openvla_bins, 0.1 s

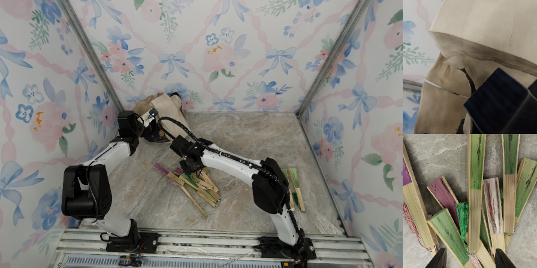R -43 153 816, -12 37 92, 87 -40 27, 46. L -288 -76 880, -2 -48 88, 63 67 39, 7. Camera 850, -3 -62 -78

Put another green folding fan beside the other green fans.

122 120 142 132 128 131 124 128 128 128 128 128 128 0
